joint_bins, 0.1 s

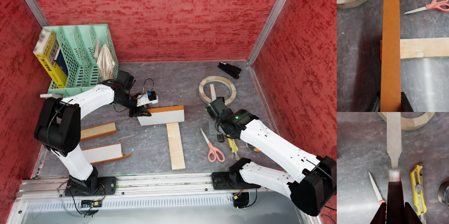R joints 33 57 42 -55 21 31, 209 -245 131, 47 -14 -87, -6 -99 13, 22. L joints -23 99 67 -37 38 58, 300 62 114, 0 -67 -75, -100 -2 2, 22. Camera -164 -1 848, 53 -3 -85, -4 -100 1

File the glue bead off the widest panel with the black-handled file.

118 130 128 132 125 121 0 129 127 133 122 128 129 0
